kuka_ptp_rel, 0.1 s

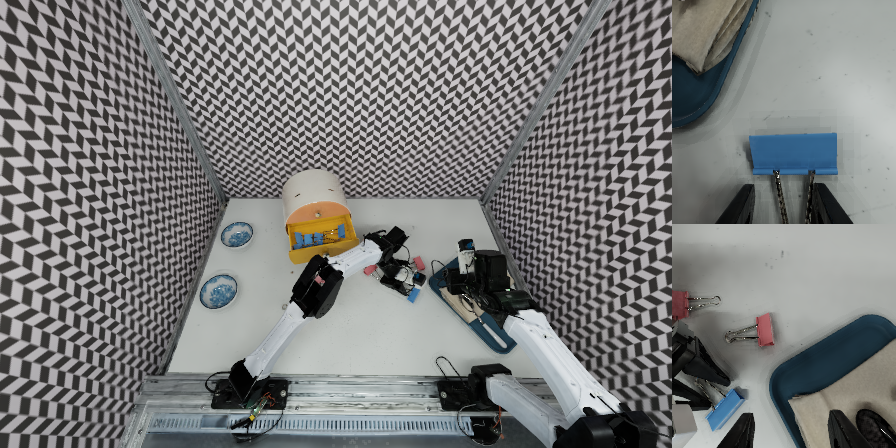R joints 6 55 39 -28 0 0, 295 -276 152, 70 7 -71, 10 -99 0, 46. L joints -46 150 128 -52 38 77, 310 -166 16, -30 -59 -75, -80 58 -14, 35. Camera -103 64 880, 63 1 -78, 1 -100 -1

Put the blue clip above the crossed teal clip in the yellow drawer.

R: GRIP(46.3)
L: PTP_REL {A1 0.07, A2 -1.02, A3 -0.23, A4 0.01, A5 0.64, A6 0.20}
L: GRIP(36.3)
